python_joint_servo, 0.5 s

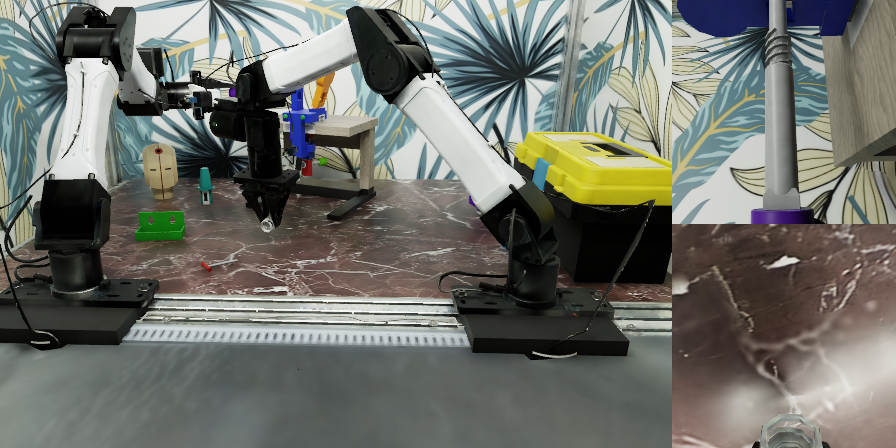R joints 58 136 115 -67 8 78, 269 84 45, 12 -2 -99, -35 -94 -2, 23. L joints 7 128 91 39 74 88, 549 202 240, 36 -93 0, -1 -1 -100, 26. Camera -658 -73 354, 95 4 -32, 4 -100 0
right.servo_j([1.007, 2.368, 2.013, -1.167, 0.138, 1.355])
right.gripper.move(0.023)
left.servo_j([0.115, 2.238, 1.596, 0.687, 1.298, 1.529])
left.gripper.move(0.026)

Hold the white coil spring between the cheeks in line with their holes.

right.servo_j([1.055, 2.222, 1.989, -0.926, 0.445, 1.476])
right.gripper.move(0.000)
left.gripper.move(0.000)
